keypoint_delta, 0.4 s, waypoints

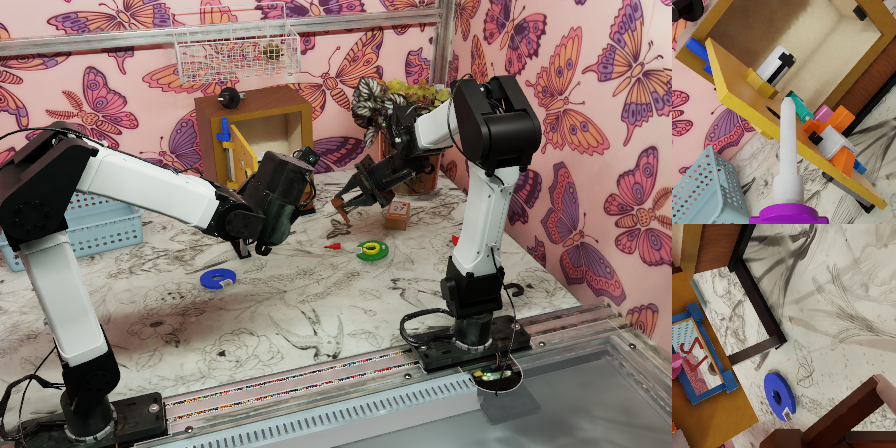R 13 579 1084, -77 61 21, 55 79 -28, 21. L -128 483 926, -17 21 96, 72 69 -2, 27. Camera 715, 0 51 86, 100 0 0

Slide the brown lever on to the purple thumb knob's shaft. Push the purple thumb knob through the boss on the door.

R464486508472431460437405481 L497495496479479501518517499
